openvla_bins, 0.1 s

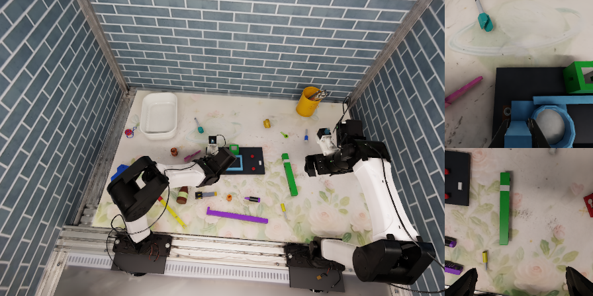R 338 66 802, -6 24 97, 99 -11 9, 92. L -37 50 970, -1 -23 97, 100 0 1, 21. Camera 911, 2 -51 -86

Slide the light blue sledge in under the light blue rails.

128 128 128 128 128 128 255 128 128 128 127 128 128 56
